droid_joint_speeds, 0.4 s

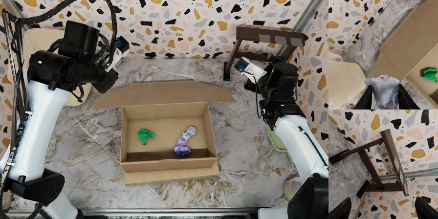R joints -2 90 67 2 6 -65, 490 -343 265, 94 -14 -32, 24 -42 88, 88. L joints -20 106 130 -78 -1 29, 409 164 332, 57 -20 -80, -65 -70 -29, 33. Camera -4 -1 850, 48 0 -87, 0 -100 0

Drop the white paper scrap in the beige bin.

[0.01, 0.51, 0.25, 0.64, 0.34, -0.67, 0.05, 0.57, 0.15, 0.25, 0.47, 0.05, 0.05, 0.70]
